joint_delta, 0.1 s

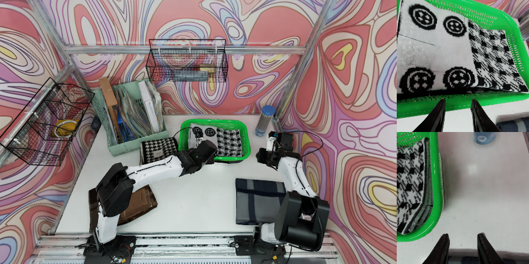R joints -16 82 56 -32 -14 0, 351 -361 126, 57 9 -82, -14 -97 -21, 32. L joints -55 116 90 -21 -23 -47, 364 -97 134, 68 -28 -68, -9 -95 30, 32. Camera -116 -60 888, 63 0 -78, 0 -100 -1

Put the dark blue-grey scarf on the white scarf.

R428446452478469427506 L452505507476462444505
